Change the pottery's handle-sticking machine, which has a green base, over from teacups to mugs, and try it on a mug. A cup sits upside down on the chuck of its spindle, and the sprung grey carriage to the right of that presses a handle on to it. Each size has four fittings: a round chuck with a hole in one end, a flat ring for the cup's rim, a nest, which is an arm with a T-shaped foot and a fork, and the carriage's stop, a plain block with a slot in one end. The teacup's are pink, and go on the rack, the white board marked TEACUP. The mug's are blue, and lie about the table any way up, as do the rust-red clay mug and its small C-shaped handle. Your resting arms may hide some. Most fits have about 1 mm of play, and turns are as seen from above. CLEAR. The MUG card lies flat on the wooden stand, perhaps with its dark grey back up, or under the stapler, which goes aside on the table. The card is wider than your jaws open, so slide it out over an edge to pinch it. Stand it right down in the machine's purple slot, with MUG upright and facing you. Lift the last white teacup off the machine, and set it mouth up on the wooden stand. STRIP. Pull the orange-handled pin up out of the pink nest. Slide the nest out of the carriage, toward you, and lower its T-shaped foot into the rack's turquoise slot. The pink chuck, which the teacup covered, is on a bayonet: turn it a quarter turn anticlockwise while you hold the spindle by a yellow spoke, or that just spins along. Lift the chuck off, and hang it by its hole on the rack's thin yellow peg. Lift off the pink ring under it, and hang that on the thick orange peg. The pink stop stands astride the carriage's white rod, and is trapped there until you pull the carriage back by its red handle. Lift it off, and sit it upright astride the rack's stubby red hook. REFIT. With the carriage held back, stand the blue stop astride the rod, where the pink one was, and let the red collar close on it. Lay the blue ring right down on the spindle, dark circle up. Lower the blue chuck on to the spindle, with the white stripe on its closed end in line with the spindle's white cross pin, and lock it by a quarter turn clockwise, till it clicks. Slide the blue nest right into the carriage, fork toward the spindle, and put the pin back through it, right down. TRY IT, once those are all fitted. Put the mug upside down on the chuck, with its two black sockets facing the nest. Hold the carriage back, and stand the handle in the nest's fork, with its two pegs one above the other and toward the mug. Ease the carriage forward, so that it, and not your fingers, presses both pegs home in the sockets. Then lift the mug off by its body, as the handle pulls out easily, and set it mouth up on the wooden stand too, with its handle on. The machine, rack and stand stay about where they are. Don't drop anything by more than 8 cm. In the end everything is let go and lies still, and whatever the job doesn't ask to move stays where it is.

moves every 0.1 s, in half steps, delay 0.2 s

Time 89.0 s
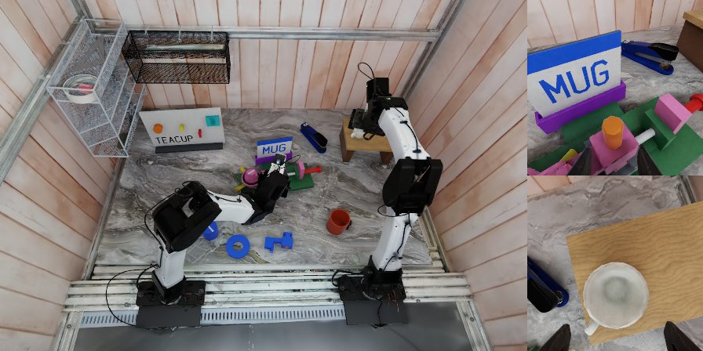C557 R598693425514587547596500472076 L526708393528537589595502469036

L509494521
L507494517
L503494512
L501494509
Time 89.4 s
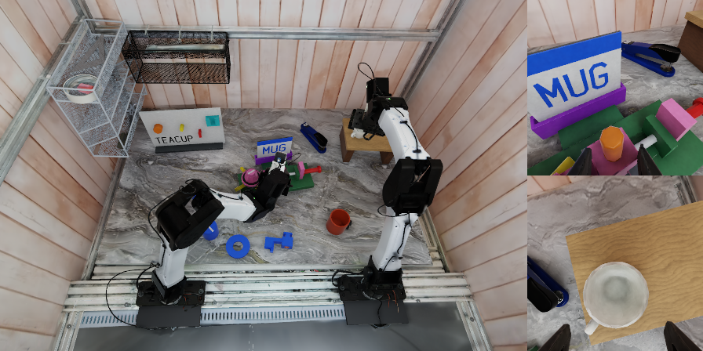C557 R598693425514587547596500472076 L527709395528537589595501470036

L503492508
L503492508
L502494506
L502496503
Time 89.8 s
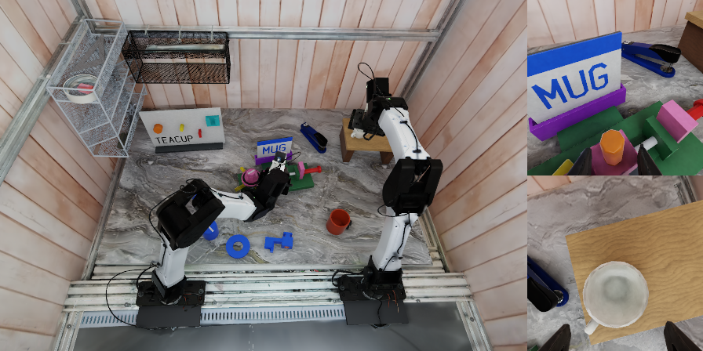C557 R598693425514587547596500472076 L527709396528536589595500469036

hold
hold
hold
hold
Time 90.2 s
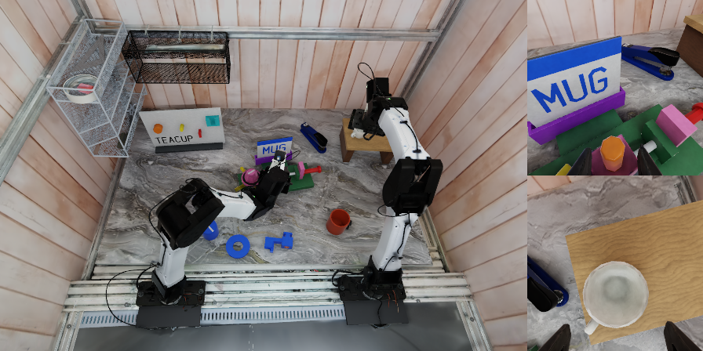C557 R598693425514587547596500472076 L527708396529536589595500469036

L500500500502498499465
L500500500502498499465
L500500500500498500486
L499500498500500500487
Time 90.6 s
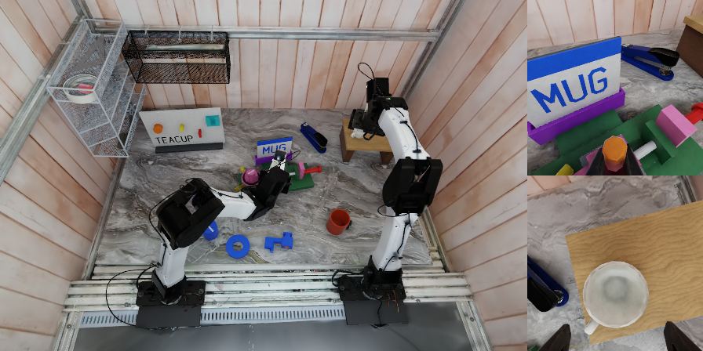C557 R598693425514587547596500472076 L528708396529536589595499469015

L499500498500500500487
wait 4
L496492498498500504490
L494486494494500506490
L494468494494500506490
L494454494496500505490
L495438496
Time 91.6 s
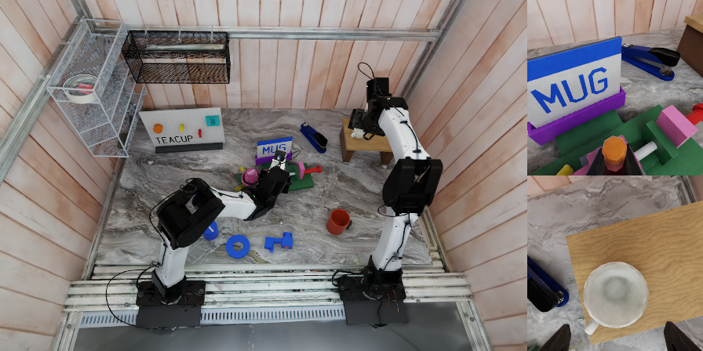C557 R598693425514587547596500472076 L527708396528537588595501469015

L495428496
L496422498
L496422498
L496422498503500498490
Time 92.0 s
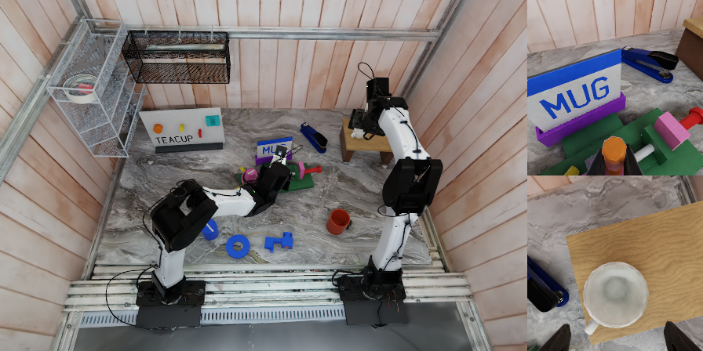C557 R598693425514587547596500472076 L528701397528538588595501469015

L497422499504500495490
L497438499504500495490
L497452499504500495490
L495466496
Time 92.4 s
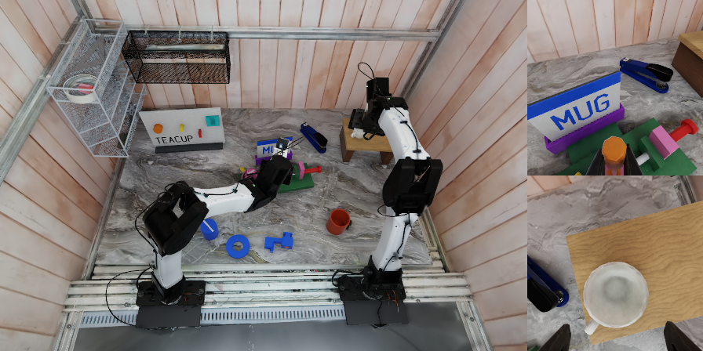C557 R598693425514587547596500472076 L528694397528537588595501469015

L495474496
L497474495
L497474495
L498474497
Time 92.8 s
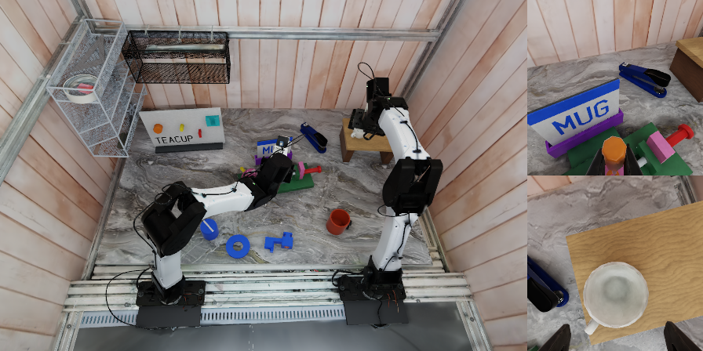C557 R598693425514587547596500472076 L528693397528537588595500469015

L497480499
L500490500
hold
hold
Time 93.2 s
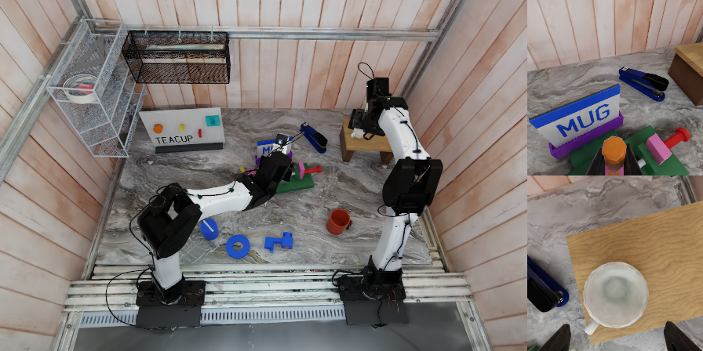C557 R598693425514587547596500472076 L527689397529535589595499469015

hold
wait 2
L487512502494506528490
L473524503486512555490
L447516521484516578490
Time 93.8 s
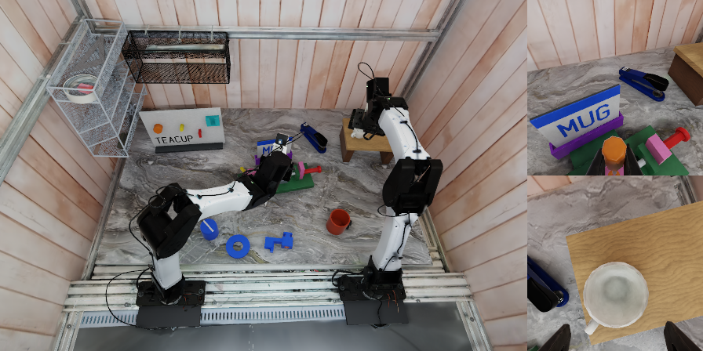C557 R598693425514587547596500472076 L527689397529536589595500469015

L423508536482520589490
L393522544477524599490
L374538542471528605490
L361568529462534609490
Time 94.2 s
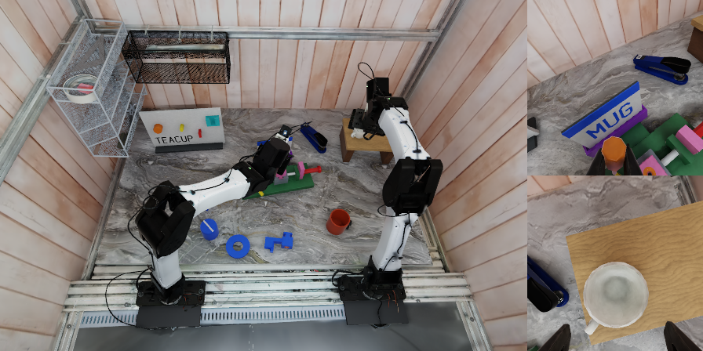C557 R598693425514587547596500472076 L521687402521547586589527463015

L358592517453538610490
L358610502444542604490
L359620492438546598490
L360620477431550588490
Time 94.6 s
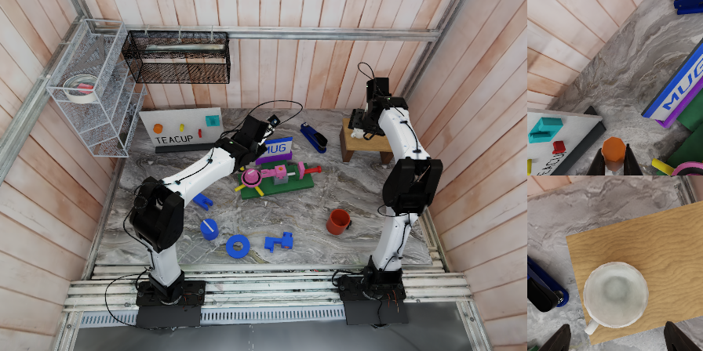C557 R598693425514587547596500472076 L496690410501565576560560447015

L360614470428554581490
L364608458425556568490
L368606448423560561490
L372604436418560549490
